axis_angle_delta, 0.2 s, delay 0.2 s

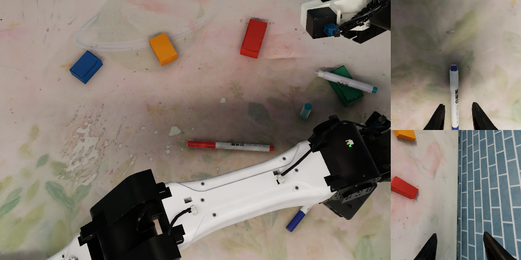R 453 -173 194, 64 61 -46, 55 5 83, 55. L 195 -185 40, 14 -13 -98, -65 -76 1, 33. Camera 4 -1 855, 33 3 -94, 0 -100 -3

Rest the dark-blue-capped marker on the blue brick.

right position: 0.0 0.9 0.7; rotation: 0.45 -0.70 0.55 3.2; gripper: 5.6
left position: 0.1 0.2 0.0; rotation: 0.90 -0.38 0.23 0.6; gripper: 3.4
